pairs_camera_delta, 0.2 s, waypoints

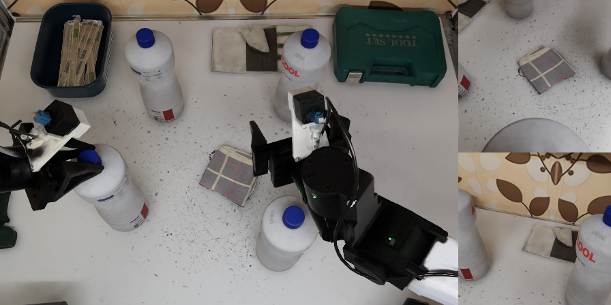R 83 -47 628, -28 -73 63, 95 -27 12, 90. L -203 11 615, 69 -9 72, 49 79 -37, 30. Camera 854, -1 -40 -92

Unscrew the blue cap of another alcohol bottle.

R: position x=-26 y=+13 z=-1 rotation rx=-0.4 ry=+0.8 rz=-0.7 grip=+1 | L: position x=+0 y=+0 z=+0 grip=-16
